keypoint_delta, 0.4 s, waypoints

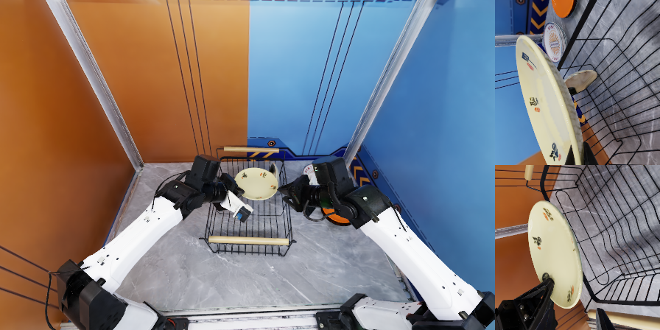R 121 524 396, -57 63 53, 46 78 -43, 29. L -16 560 429, 63 61 47, -48 79 -38, 5. Camera 852, 1 71 70, 100 -1 0

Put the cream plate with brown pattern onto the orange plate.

R475538528492495498492502490 L501501501501498501496506497
